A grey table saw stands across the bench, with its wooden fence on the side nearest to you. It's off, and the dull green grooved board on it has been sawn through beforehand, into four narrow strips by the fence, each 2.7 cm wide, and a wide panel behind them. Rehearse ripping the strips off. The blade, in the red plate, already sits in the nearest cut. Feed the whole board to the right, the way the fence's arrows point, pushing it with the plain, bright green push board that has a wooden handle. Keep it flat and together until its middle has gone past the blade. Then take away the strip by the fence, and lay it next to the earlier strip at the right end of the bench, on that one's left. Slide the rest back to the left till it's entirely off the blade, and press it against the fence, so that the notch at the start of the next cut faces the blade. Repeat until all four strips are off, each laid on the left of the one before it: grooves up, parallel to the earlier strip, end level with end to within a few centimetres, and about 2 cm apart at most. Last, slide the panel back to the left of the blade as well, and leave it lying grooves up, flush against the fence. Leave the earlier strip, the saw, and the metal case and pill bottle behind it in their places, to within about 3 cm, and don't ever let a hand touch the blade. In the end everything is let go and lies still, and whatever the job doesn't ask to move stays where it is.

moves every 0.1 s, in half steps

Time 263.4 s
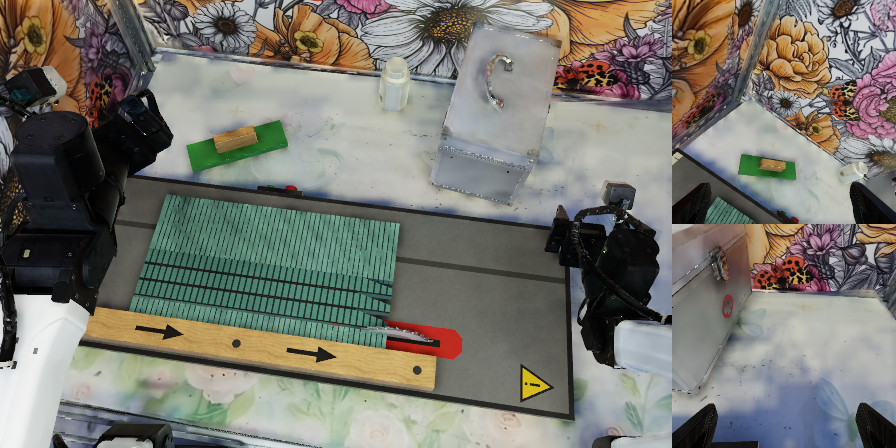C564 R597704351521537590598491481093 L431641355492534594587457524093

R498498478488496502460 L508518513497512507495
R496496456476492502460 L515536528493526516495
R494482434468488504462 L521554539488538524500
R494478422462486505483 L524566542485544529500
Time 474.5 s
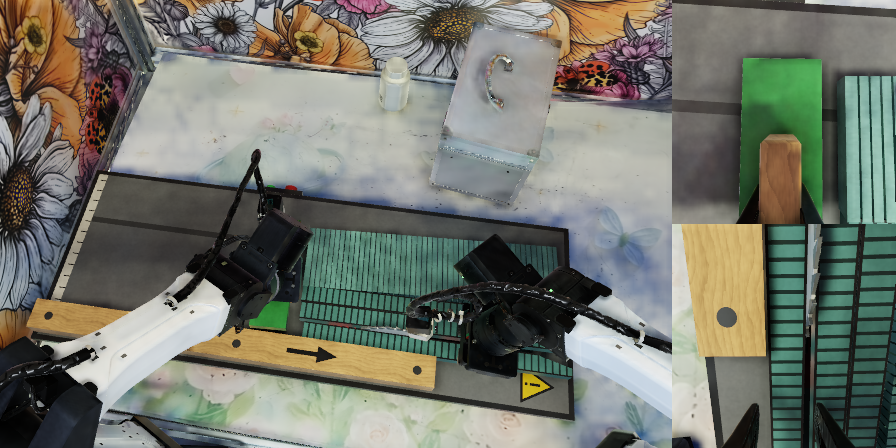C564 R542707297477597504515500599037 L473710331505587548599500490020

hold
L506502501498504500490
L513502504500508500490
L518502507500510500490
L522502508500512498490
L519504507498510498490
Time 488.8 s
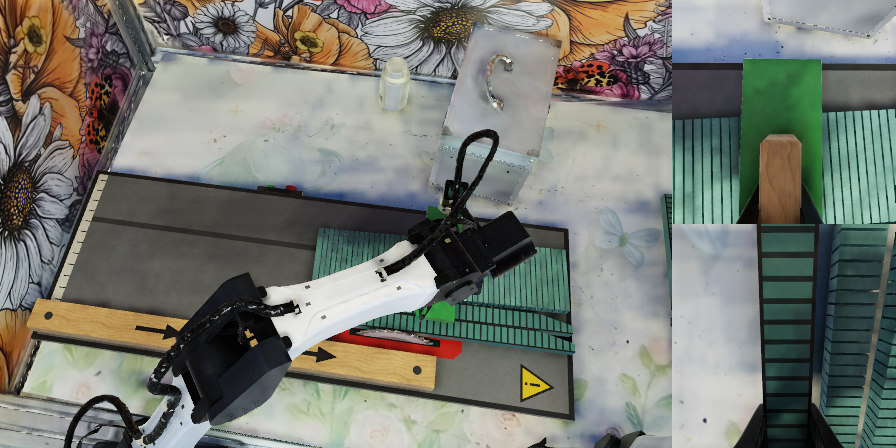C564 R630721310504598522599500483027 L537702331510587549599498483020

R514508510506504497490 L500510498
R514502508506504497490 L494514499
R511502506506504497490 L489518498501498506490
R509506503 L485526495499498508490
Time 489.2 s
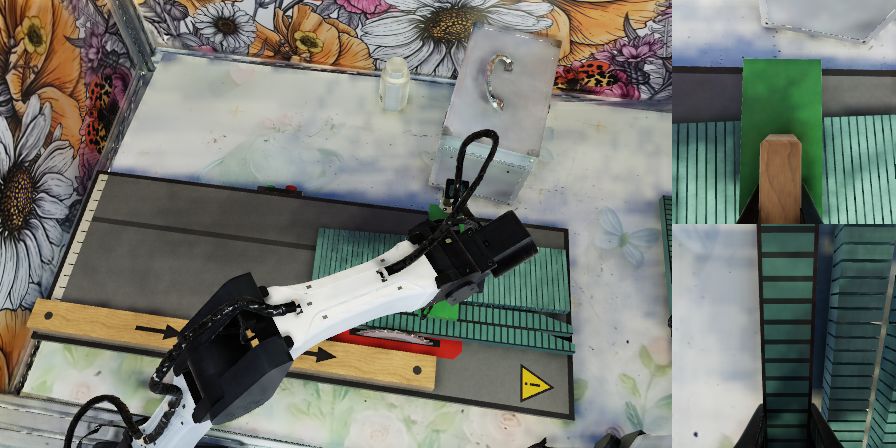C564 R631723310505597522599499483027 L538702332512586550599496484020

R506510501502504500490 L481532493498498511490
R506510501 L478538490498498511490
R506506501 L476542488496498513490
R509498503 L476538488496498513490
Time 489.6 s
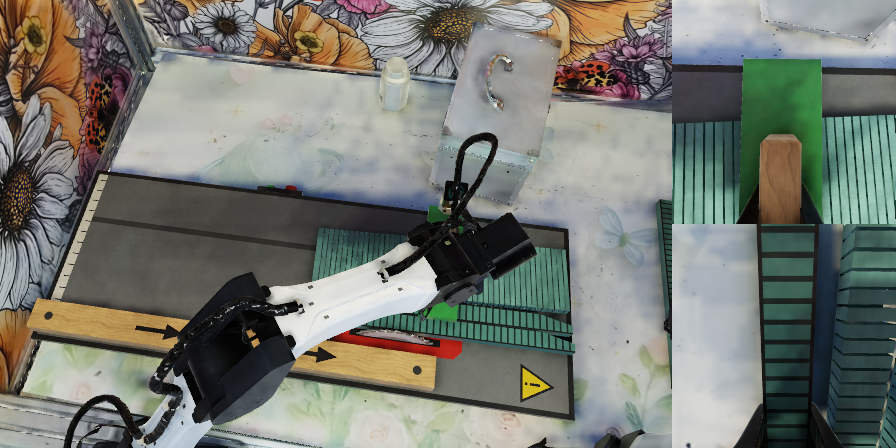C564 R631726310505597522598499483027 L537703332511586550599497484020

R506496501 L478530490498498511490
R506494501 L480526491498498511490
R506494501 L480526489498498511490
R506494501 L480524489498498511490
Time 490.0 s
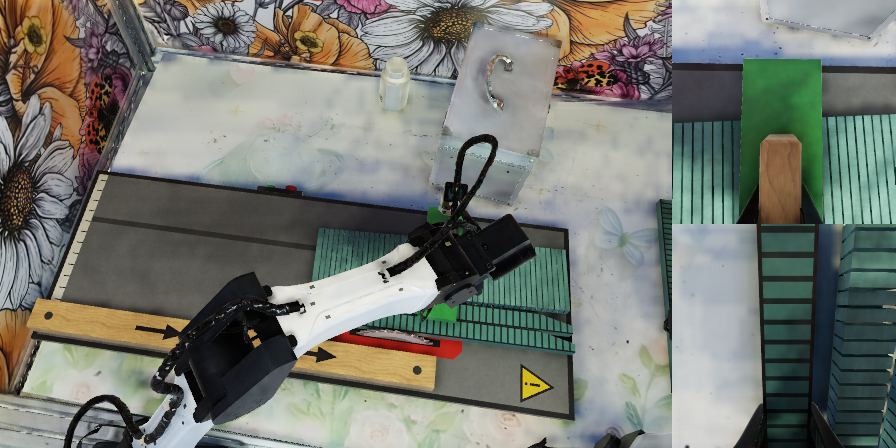C564 R631726310505597522598499482027 L537704332511586550599497484020

R506494501 L480524491498498511490
R504494501 L480522491497498509490
R504494501 L485516495497498507490
R502494502 L489510496
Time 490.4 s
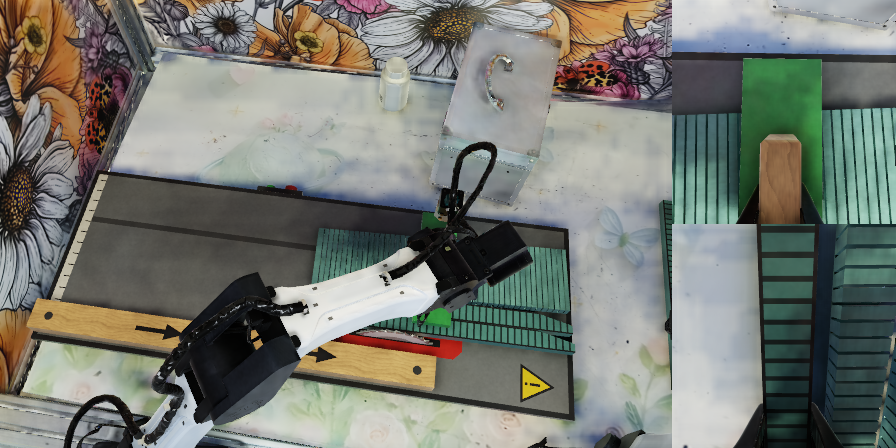C564 R631726310505597522598499481027 L535706331508587549599500485020

R502494502 L494502499
R501494504 L496500501
R501494504
R501494504
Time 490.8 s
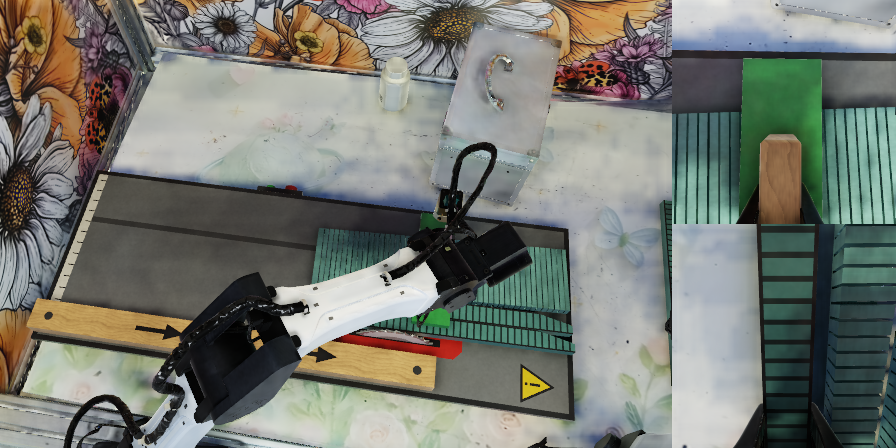C564 R631726310505597522598499481027 L535707331507587549599500485020

R501494504
R501496504
R501496504
R503496504
R503496504
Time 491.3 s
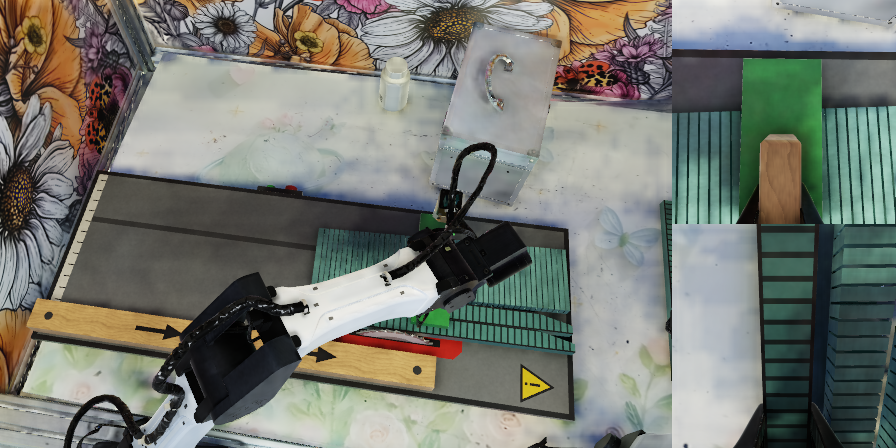C564 R631725310505597522598499481027 L535707331507587549599501485020

R502496502
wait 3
R498504502 L500500500
R496510503 L502502500
R496510503500498500514 L500502500500500500529
R498510500500500500509 L500502500500500500529
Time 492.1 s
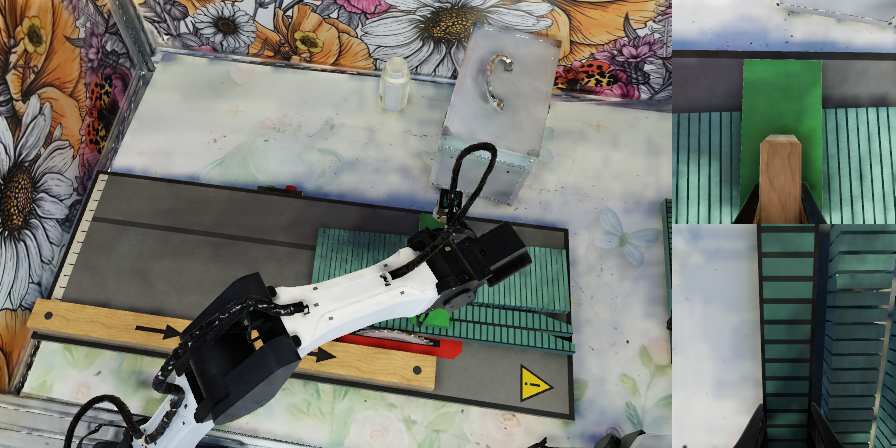C564 R632725310506597523598499481032 L535707331507587549599501485035

R498510498500500502507 L500502500500500500525
R497510496 L501504496
R495512495 L501506494
R493512493 L499506494
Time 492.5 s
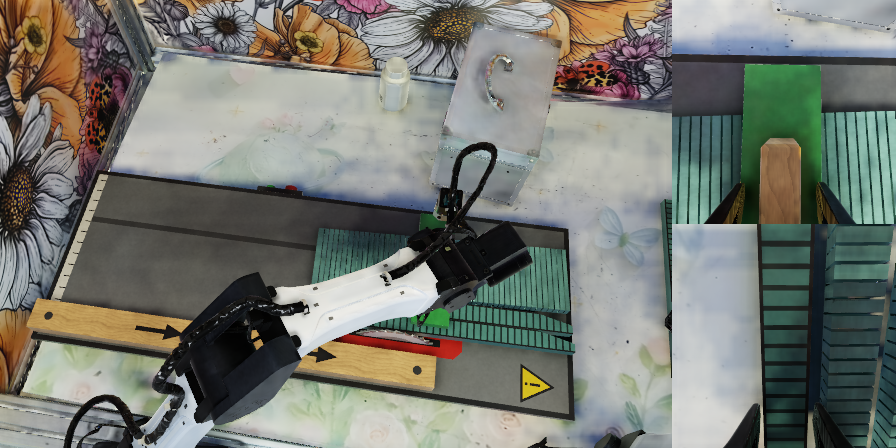C564 R632725311506597524598499481035 L535706331507586550599501485048

R493512493 L499506496
R490482490 L493474493
R486454488 L488442490496502503500
R485416486494498503500 L484402493496498499500
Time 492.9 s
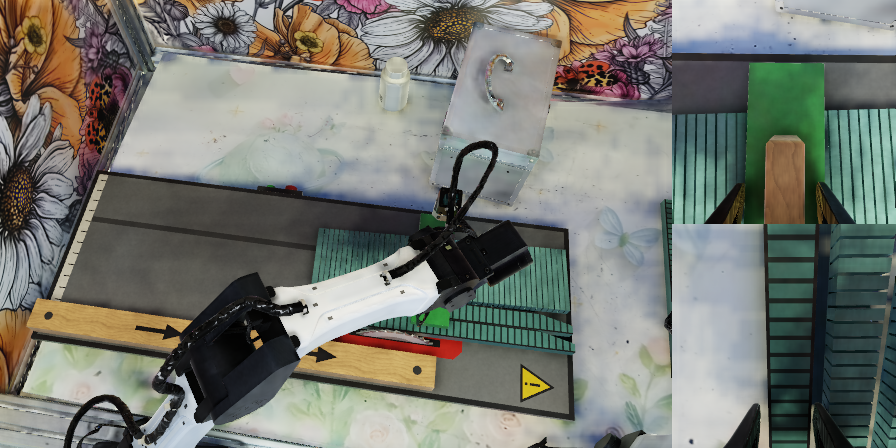C564 R631722310505597524598499481035 L534704331505587549599502485048

R488386490 L485368495497494492500
R480386491 L467390498494482487500
R463404484495500505500 L444426496489474486500
R454428482491500508500 L430468496486468488500
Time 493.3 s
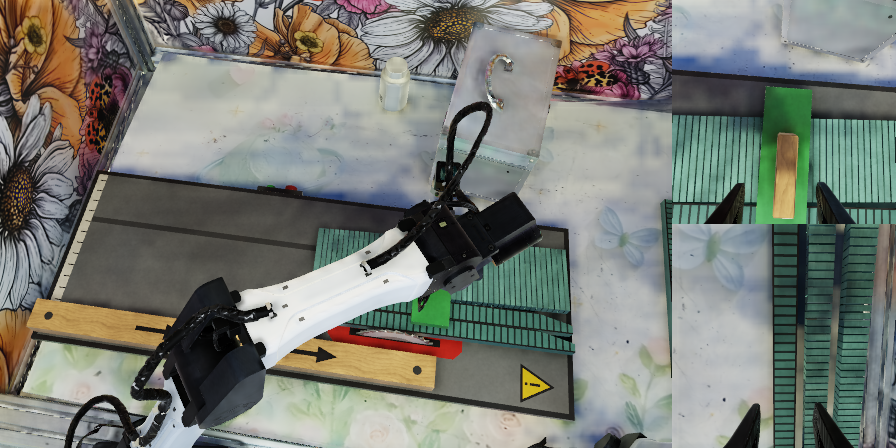C564 R631704312508596528598497482035 L532689332508586550600495492048

R443442486493502507513 L424494506483462485460
R436446495497504505513 L424506508481456483460
R422464498496504503508 L426508519482452477471
R418478496498506502500 L434502530485448474494
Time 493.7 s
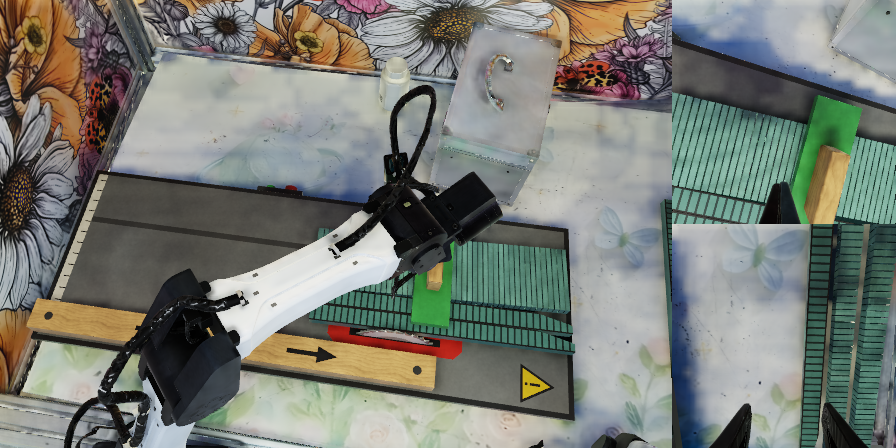C564 R621696314506596529599499484047 L520691335502589545598490515000

R421490500498508502500 L435502534485448472500
R423500500498510502500 L437504536487450472500
R423504502500510500500 L437506534485450474500
R426504505502510500500 L437506532485450474500
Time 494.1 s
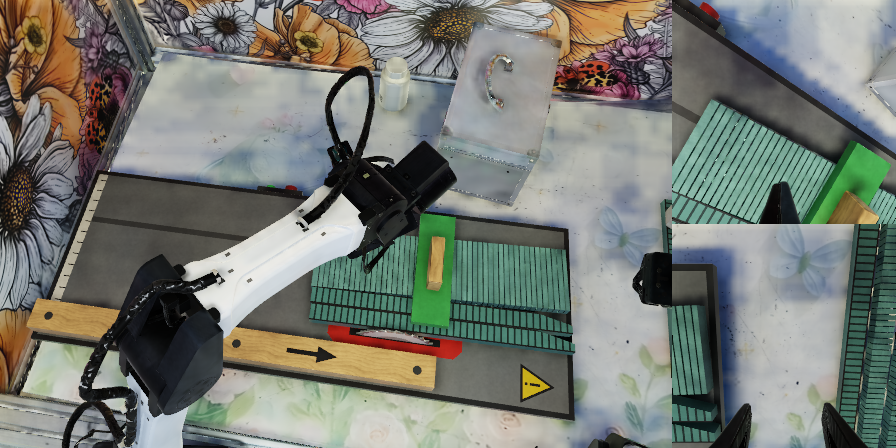C564 R606694316504595531599501486047 L508693343500592540589483541000

R428500507504512497500 L441506533485450474500
R431498512504512497500 L438510529485450474500
R431498514506512497500 L438514529483450475500
R433498514506514497500 L438520529482450477500
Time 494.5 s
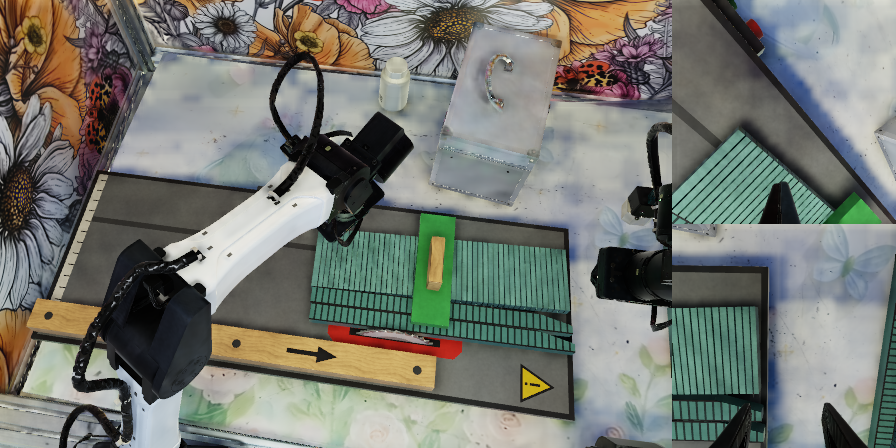C564 R592693319502594533599502487047 L497696350499594534573477564000

R434500516504514497500 L439522531482450477500
R434500520504514497500 L441528531480450479500
R435500522503514495500 L440530529480450479500
R436498526505514495500 L440532529478452480500
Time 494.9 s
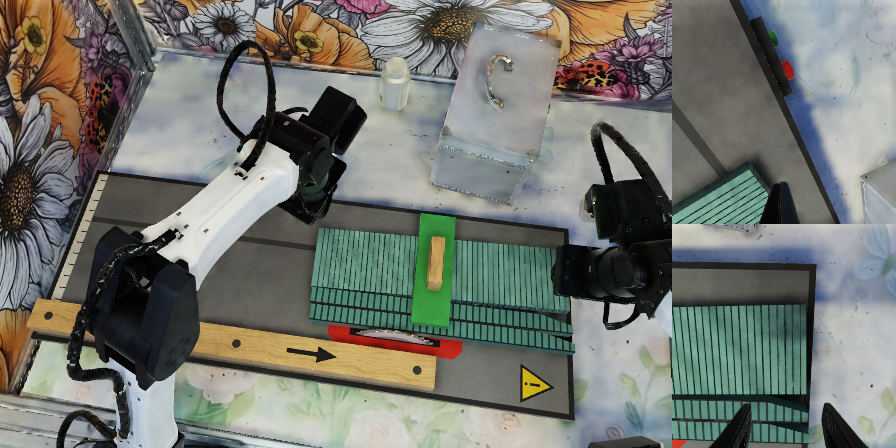C564 R578694320502594533599502488047 L486698357500596529551475582000

R434490530509512494500 L442528529478452480500
R432486530509512496500 L443524531478450478500
R432486530511512496500 L446530536480454481500
R432488530509512496500 L451538541481458483500
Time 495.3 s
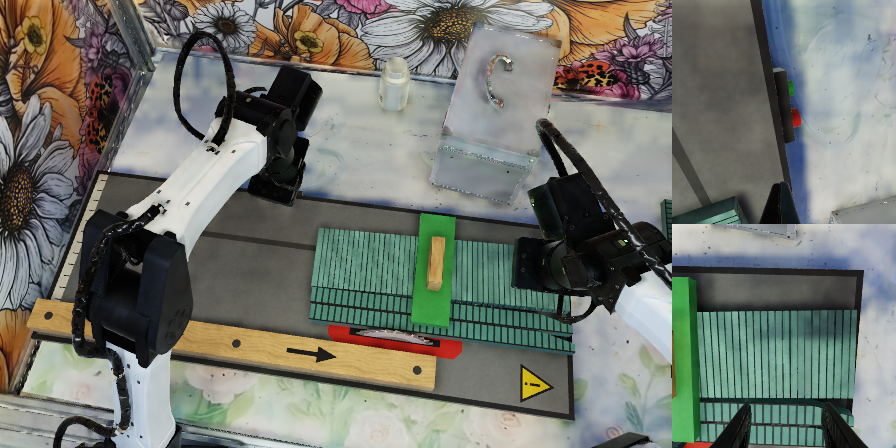C564 R565693323502594535599503488047 L475701365502597523527477594000

R432490529509512494500 L472550536480472489500
R432490529509512494500 L493558528481484493500
R432490527509510494500 L507544507483492495500
R433490524509510494500 L507526495487496496500
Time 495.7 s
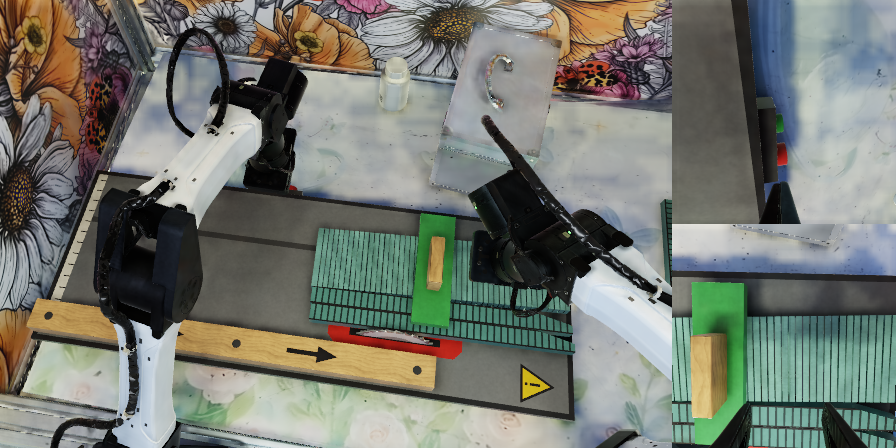C564 R551692325502593536599503488047 L472709371502598518517482597000

R435492524509510492500 L506508487489498496500
R437494522508510490500 L506502489493500495500
R464496515506510491500 L506504489493500495500
R472500515506510491500 L506504489493500495500
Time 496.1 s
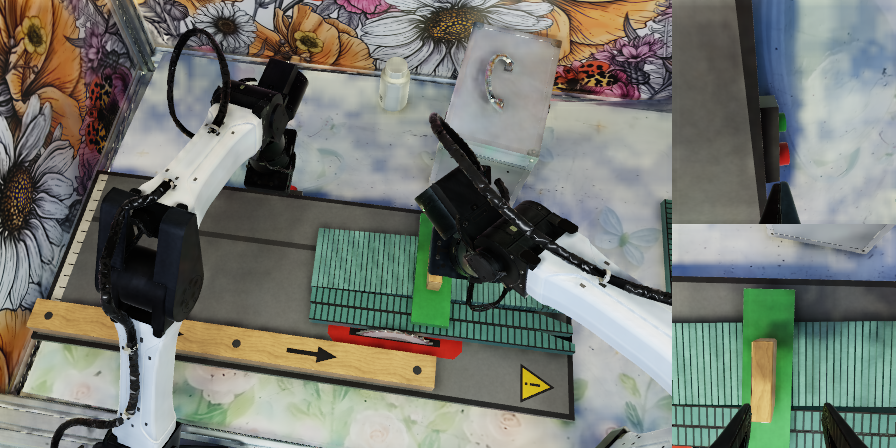C564 R539692328502592539599503488047 L472709370503598517517483597000

R479502518507508493500 L504504489493500497500
R476502523507508493500 L503504491494500499500
R475504519507504493500 L501504496
R487510517507504493500 L500504500
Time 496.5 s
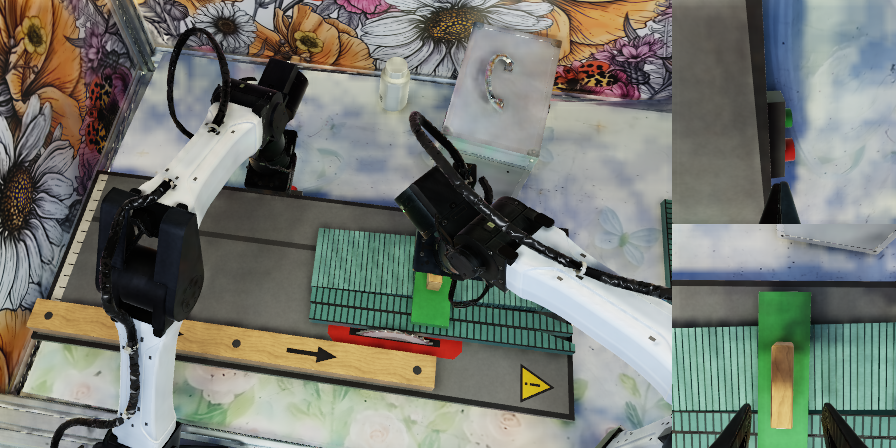C564 R535692329503592539599503487047 L473709369504599515516485597000

R497514515507504493500 L500506500
R502518514507506493500 L500504500
R504522511504504491500
R507528507503504491500
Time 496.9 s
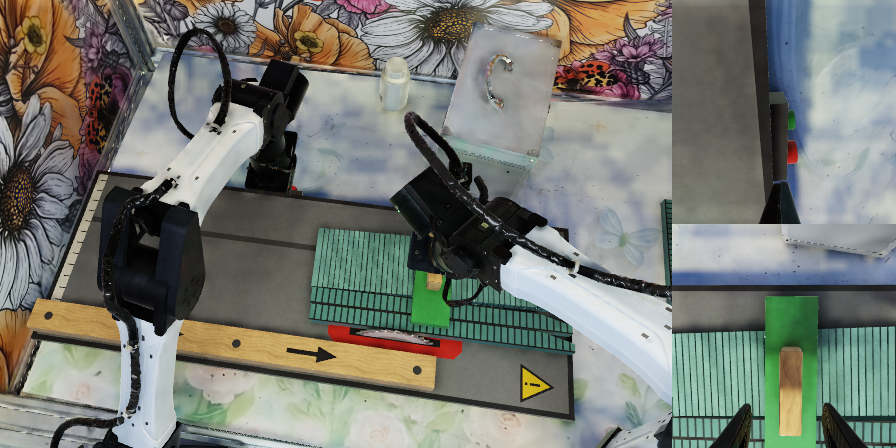C564 R533693330502591541599504486047 L473710369503599514516486598000

R509532504502504489500
R509530503502504489500
R509524504502502489500
R509518504503502491500
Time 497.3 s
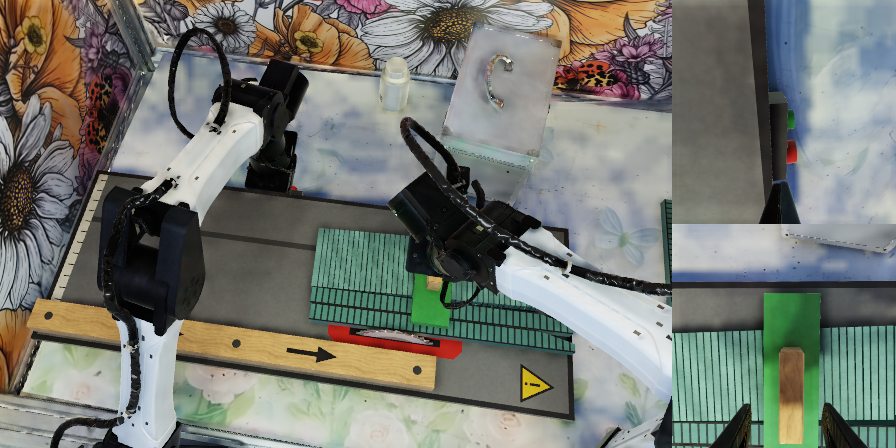C564 R533695330502592540599504486047 L473709369504599514516486598000

R509516504503502491500
R511514504502502489500
R511514504502502489500
R511512502503502491500
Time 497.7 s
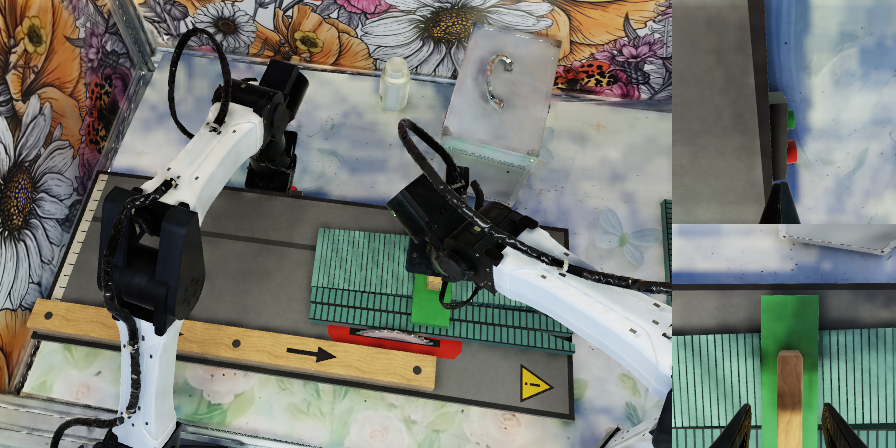C564 R534697331504591541599502486047 L473709369504599514516486598000

R508508501501502494500
R504504501
hold
hold
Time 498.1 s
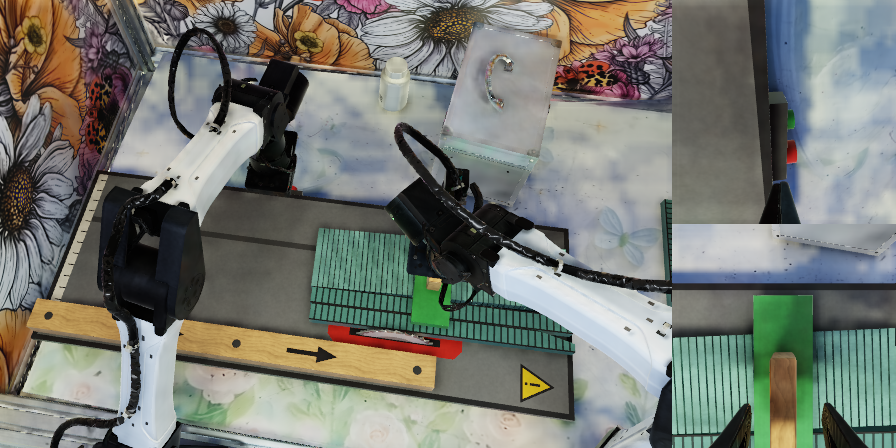C564 R535698331507591541599499485047 L473709369504599514516486598000

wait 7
R494510501
R492522503502500502500
R492536503
R496548501
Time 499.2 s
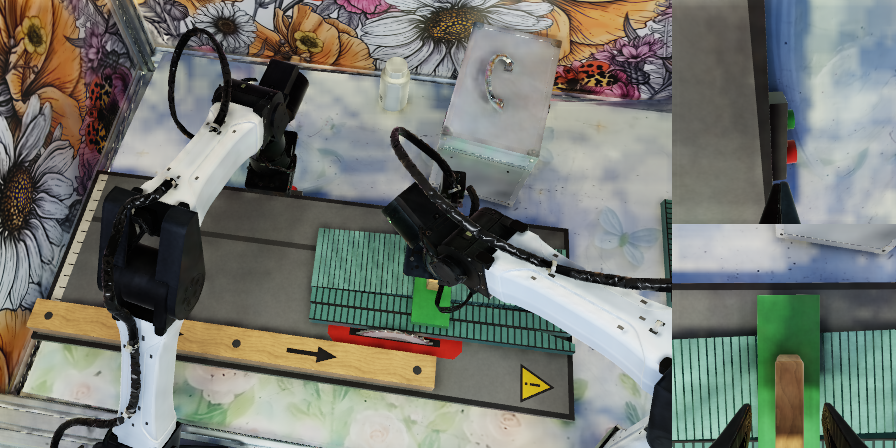C564 R534700331506591542599500485047 L473709369504599514516486598000

R500548498
R502540500500500500500
R500524500
R500512502
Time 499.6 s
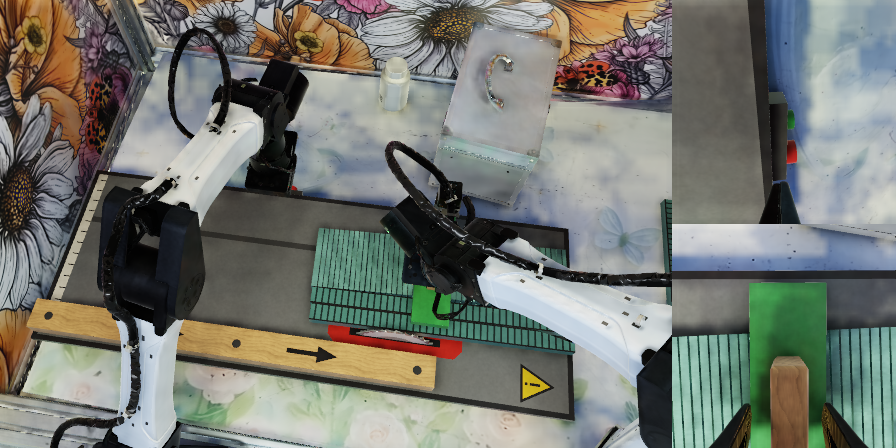C564 R534706331506591541599500485047 L473709369503599514516486598000

R500508502500500500492
R504508499500500498492
R504508497498500498495
R504508497
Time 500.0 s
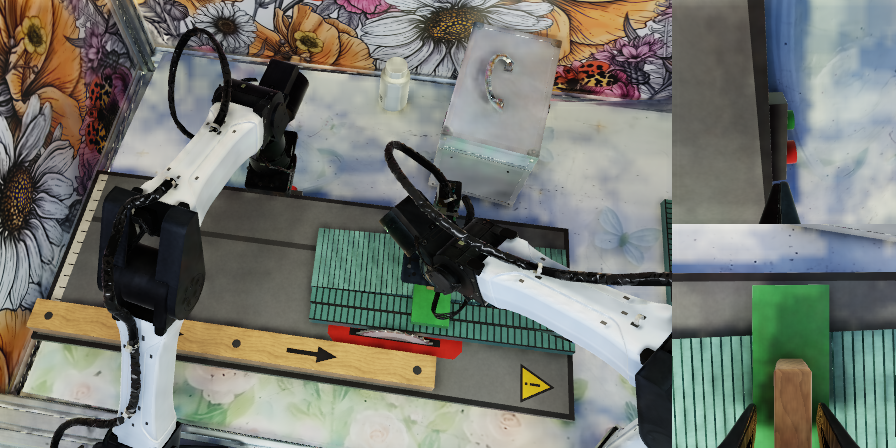C564 R534706331506591542599500485040 L473709369503599514516486598000

R504508497
R504506497
R504504497500500500460
R502502500500500500460
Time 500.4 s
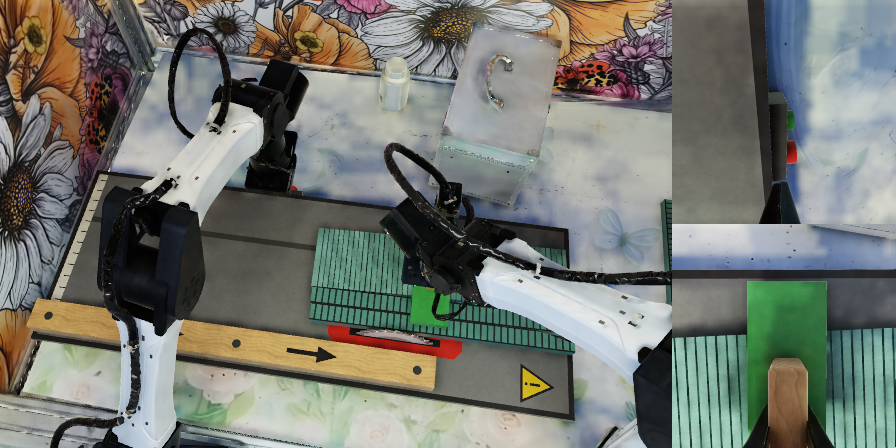C564 R534707331507591541599499485019 L473709369503599514516486598000

R500500500500500500481
R500500500500498500481
R500500500500498500481
R503470495
R507438493
R519412493
R528386495503496504490
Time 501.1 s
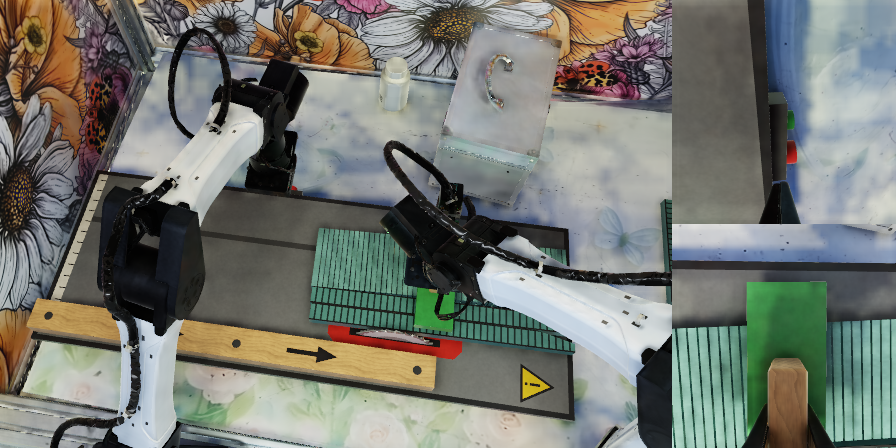C564 R536704328509592537599496485020 L473709369503599514516486598000

R542394498510496508490
R557414500512496512490
R570442495512496508490
R576466490509494504490
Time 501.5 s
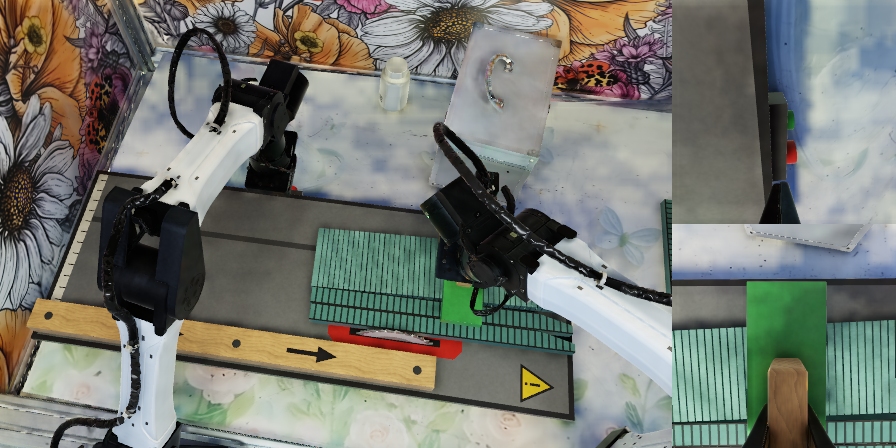C564 R546696327507592539599499485020 L473709369503599514516486598000

R573474489509494503490
R570470494511492506490
R566466496514492508490
R565464499516492507490
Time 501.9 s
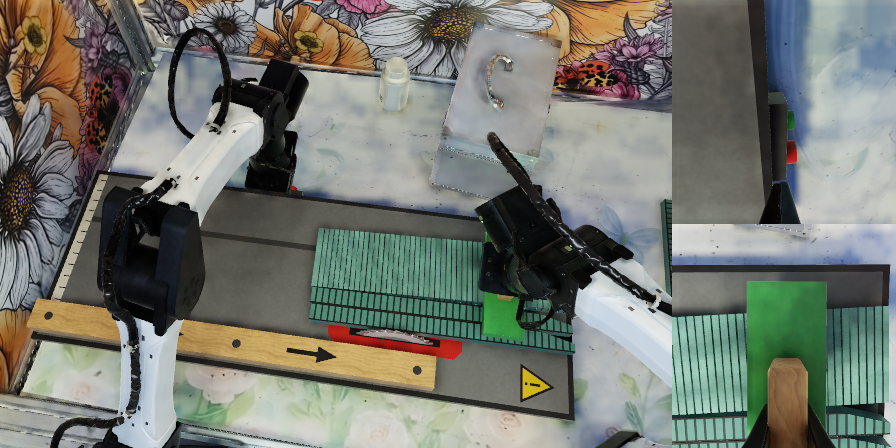C564 R560698323508593537599498484020 L473709369503599514516486598000

R562468497515490505490
R562470495515490505490
R562472495515490505490
R564472495517490503490
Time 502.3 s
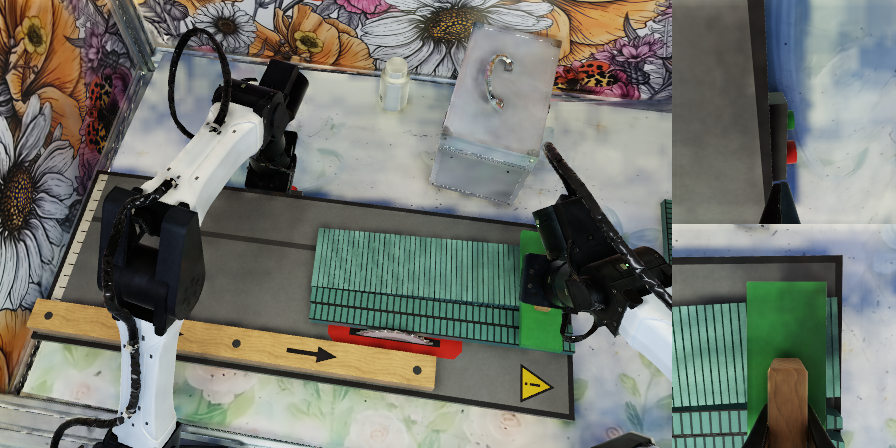C564 R573698319508593536599498483020 L473709369503599514516486598000

R562472497517488503490
R562472497517486503490
R563472499517486503490
R563472501518486501490
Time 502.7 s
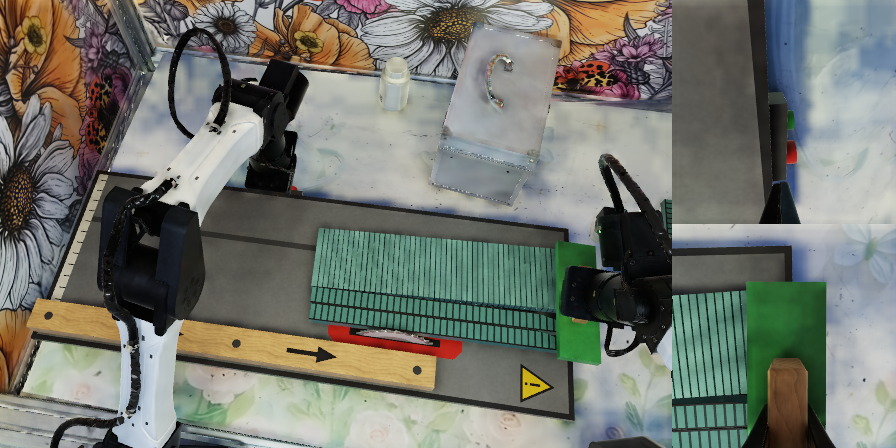C564 R586699314507593537598499482020 L473709369503599514516486598000

R565478502518486499490
R562484507518486497490
R541482513518486497490
R524490522518488499490
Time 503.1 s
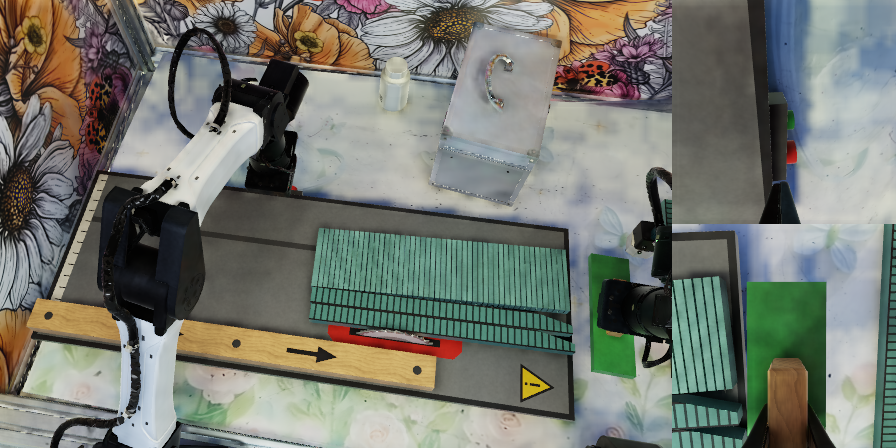C564 R597702311509593535598498481020 L473709369503599514516486598000

R513494528520490498490
R512498530520492500490
R514492530520496498490
R508488533518496499490
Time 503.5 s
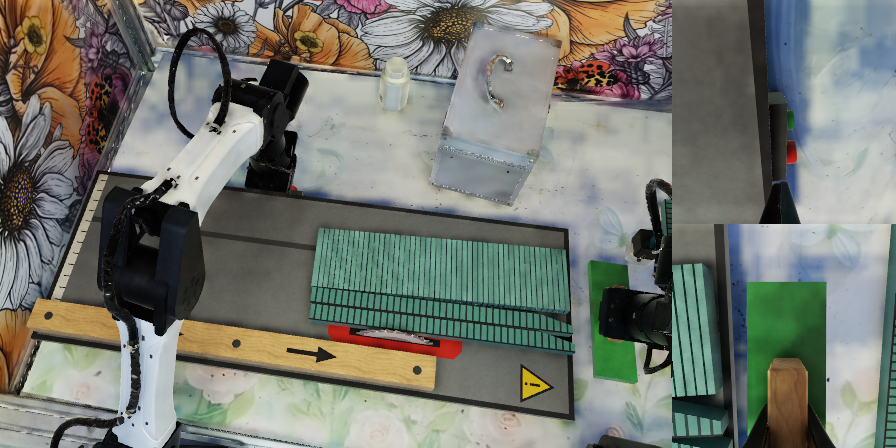C564 R598706310508593536599498483020 L473709369503599514516486598000

R502488534518494499490
R499490531516496501490
R499492527514496501490
R501490526514496501490
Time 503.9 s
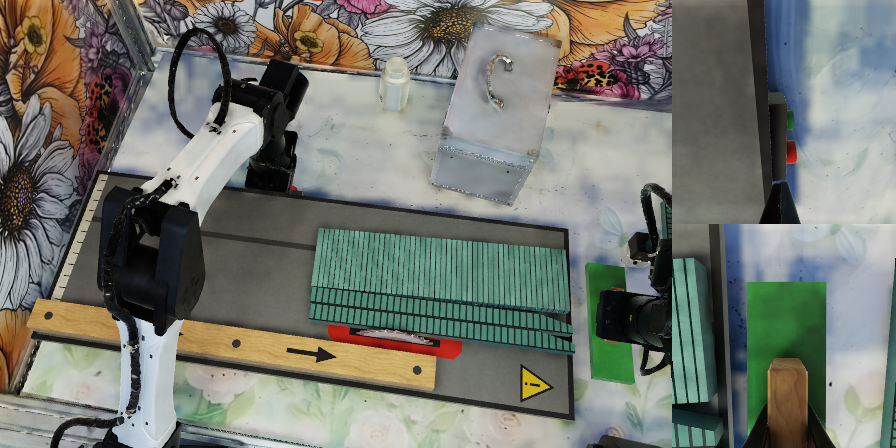C564 R598709310508593536599498484020 L473709369503599514516486598000

R501490528514496501490
R501486528514496501490
R501482530514496499490
R499476531516496499490
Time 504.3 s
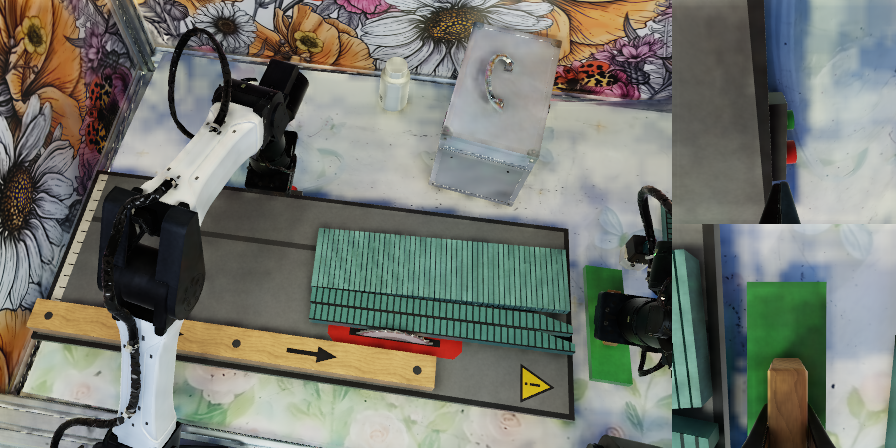C564 R599711310507593535599498484020 L473709369503599514516486598000

R501474530516496499490
R501474528516496499490
R501474526514498499490
R500476524514498499490
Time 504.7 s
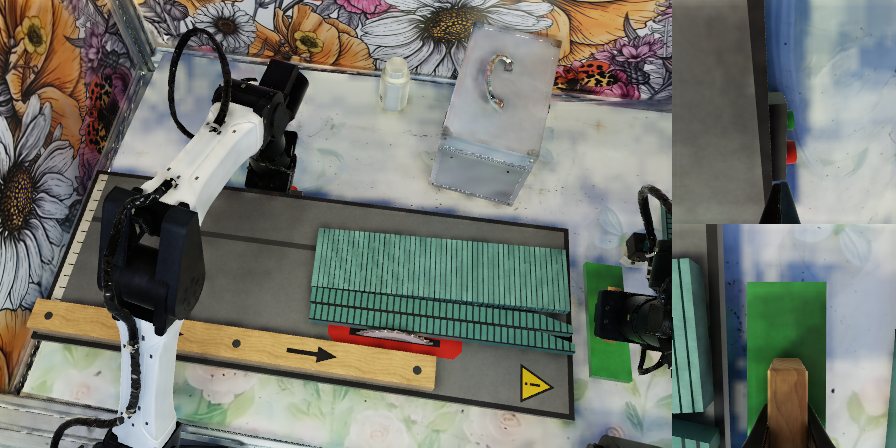C564 R599710311507593537599499484020 L473709369503599514516486598000

R500478520512498500490
R501480516510498500490
R500482512508498501490
R502486510
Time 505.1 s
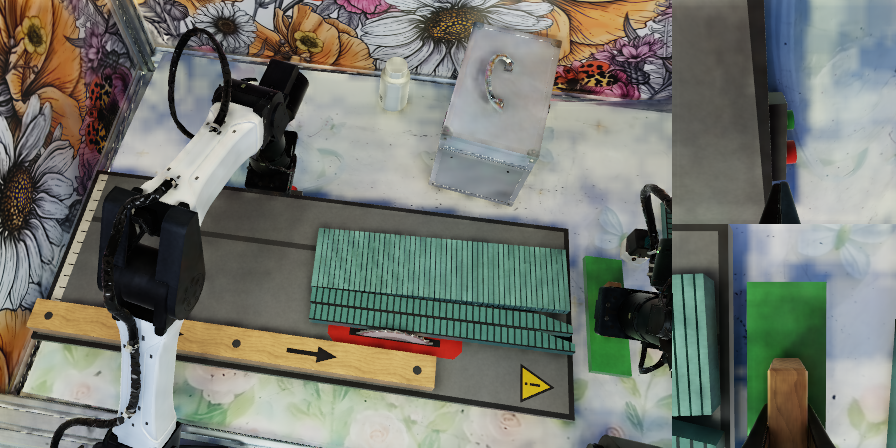C564 R598709313506591540599500485020 L473709369503599514516486598000

R501490508
R503494504
hold
hold
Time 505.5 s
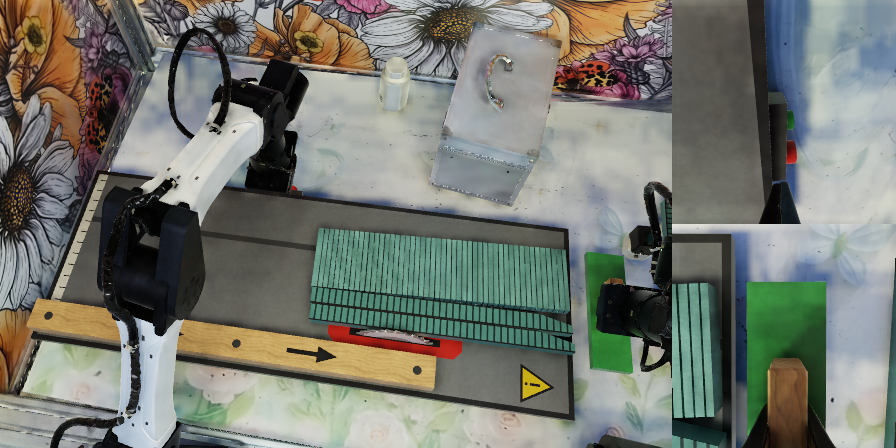C564 R599708314506591541599500485020 L473709369503599514516486598000

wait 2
R496500509
R493498516502502500490
R490496522
R490500522
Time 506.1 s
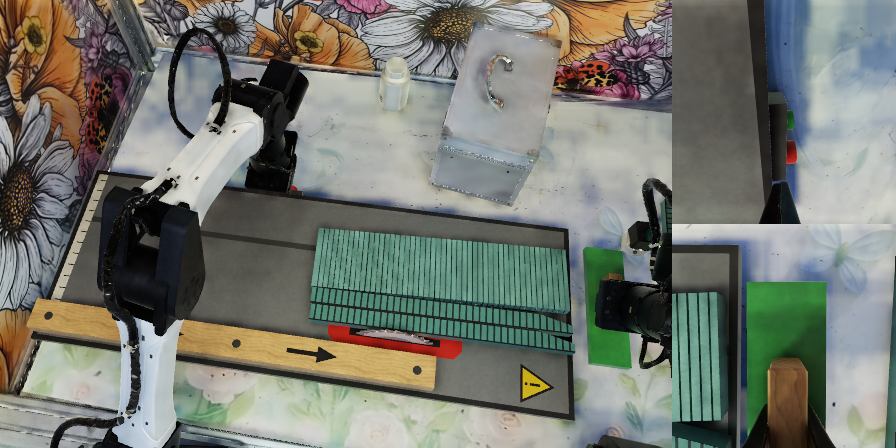C564 R598707316506590543599500486020 L473709369503599514516486598000

R495504517500506500490
R496510513498506498490
R496514511496504499490
R492516512494502499490
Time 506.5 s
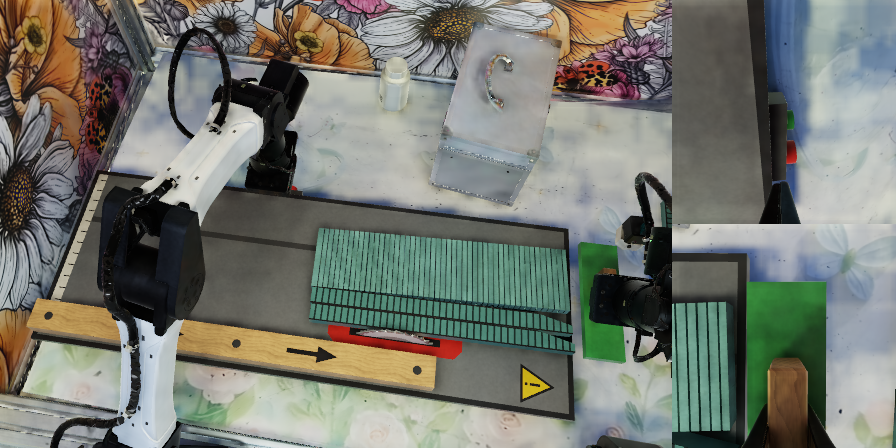C564 R596707317506590543599500486020 L473709369503599514516486598000

R496514511
R497510509
R501506506
R501506504
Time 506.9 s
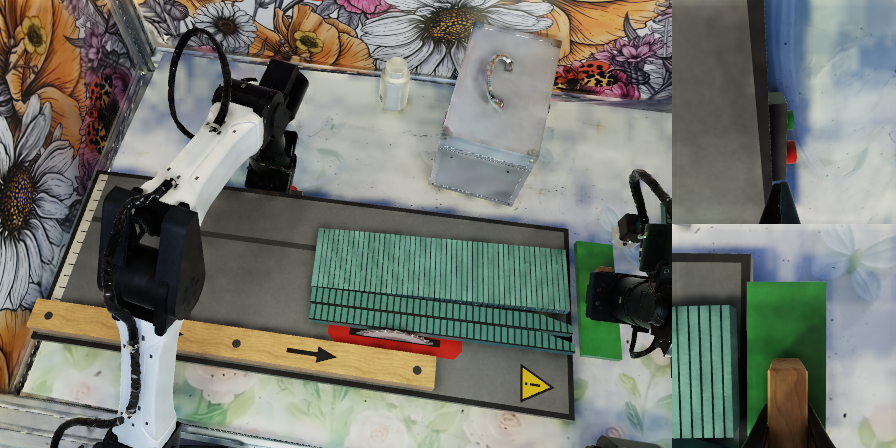C564 R596708318505591542599501487020 L473709369503599514516486598000

R500506502
R502508502
R502506500
R502504500
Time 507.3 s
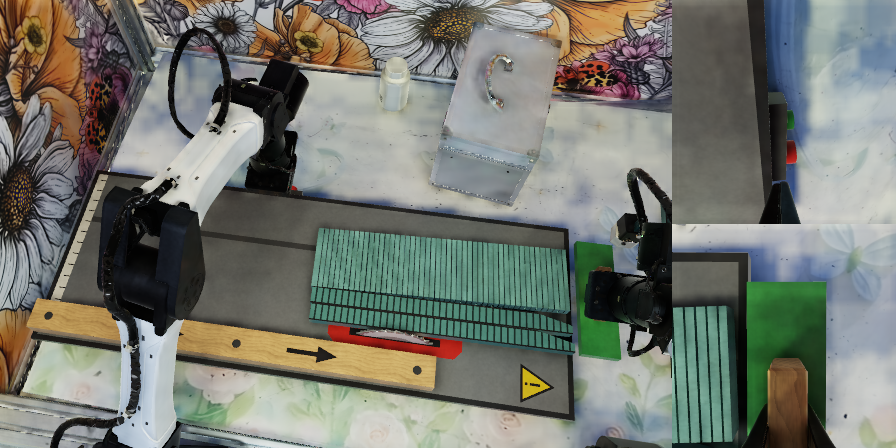C564 R596708319506591541599500486020 L473709369503599514516486598000

hold
hold
hold
hold
R488502502500498502490
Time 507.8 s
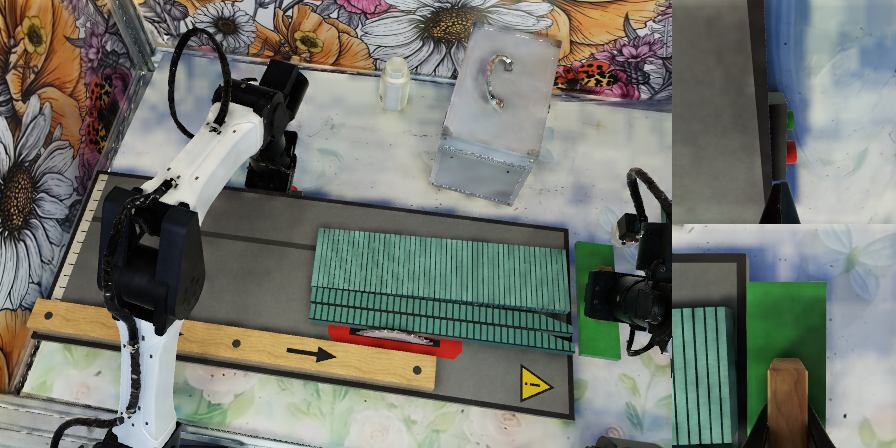C564 R596708319506591541599500485020 L473709369503599514516486598000

R476504502501496506490
R464504504502494510490
R458504505503494516490
R452504505501494518490
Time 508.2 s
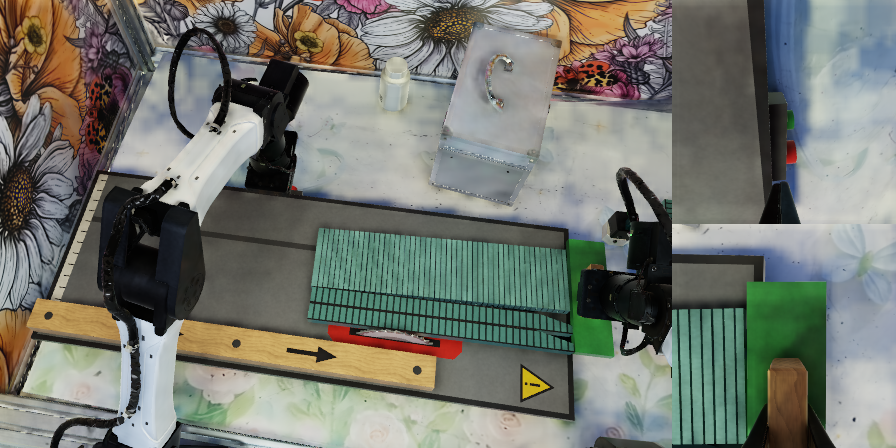C564 R593708319505591542599500488020 L473709369503599514516486598000

R444504506502492524490
R430502506503490530490
R420500508504486536490
R407500513505486538490
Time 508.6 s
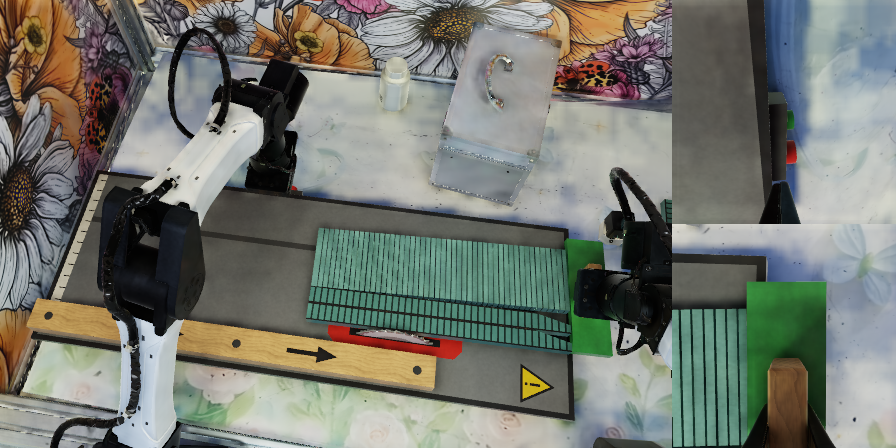C564 R592708320507590542599498488020 L473709369503599514516486598000

R393498515505484540490
R382498519505482542490
R376496520506482544490
R378492520506482544490
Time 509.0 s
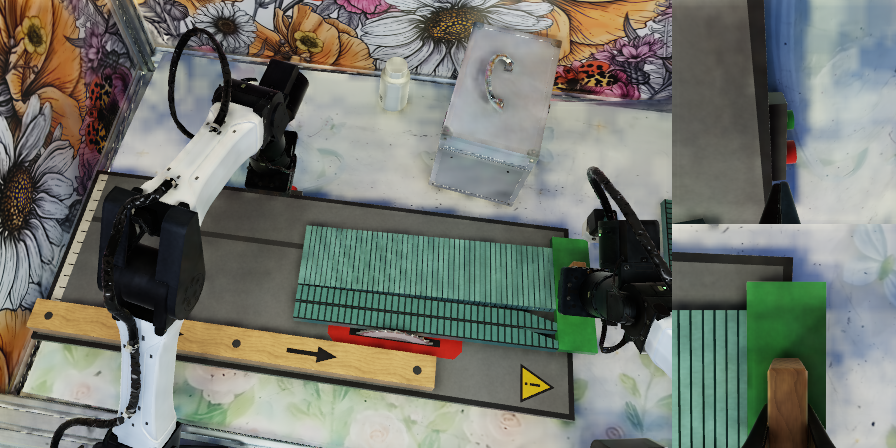C564 R586709321506591542599498489020 L473709369503599514516486598000

R376488522507480541490
R378484522509480541490
R376482524509480539490
R376480524509480539490
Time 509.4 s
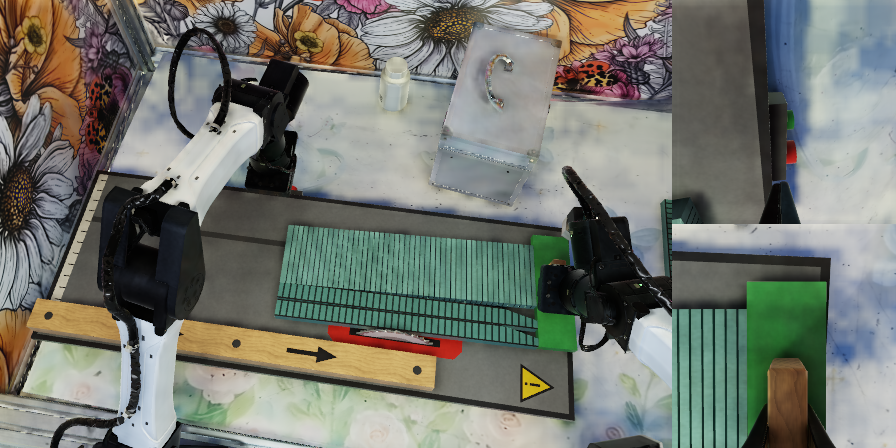C564 R579710322504590542599500490020 L473709369503599514516486598000

R377478526509482537490
R377476526509482539490
R377476526509482539490
R375474527511482541490
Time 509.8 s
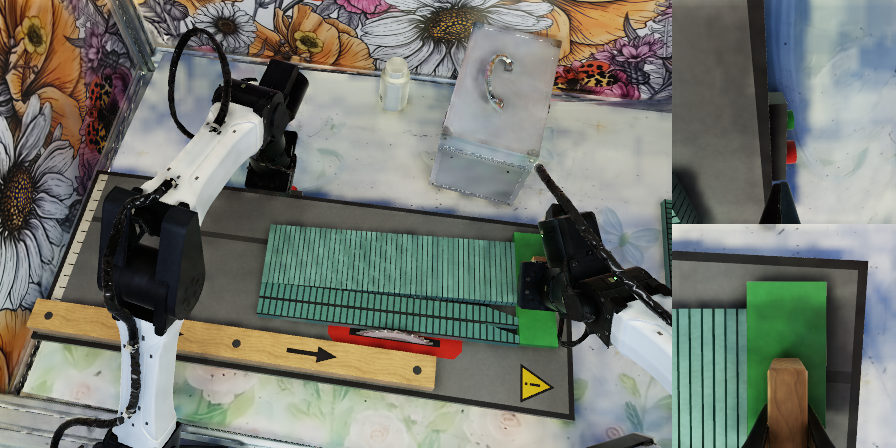C564 R572710324504591542600500491020 L473709369503599514516486598000

R375472529511482539490
R373470529511482541490
R372468531511482541490
R369468530511482541490
